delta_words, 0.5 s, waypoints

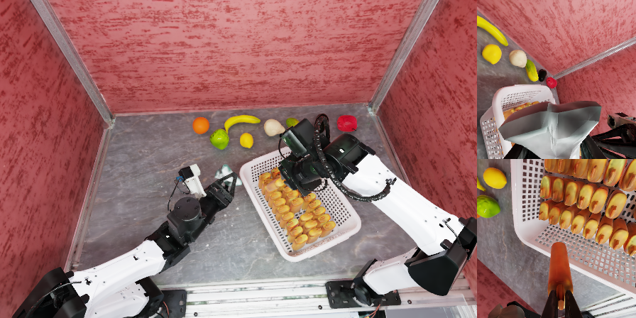R 120 656 375, -27 91 31, 56 41 -72, 5. L -37 667 381, 53 9 85, 44 -88 -19, 41. Camera 890, -1 83 56, 100 2 0

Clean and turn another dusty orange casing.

R left 64 down 5 tipaway 7 ccw 12 tipleft 5 close 5 L close 11
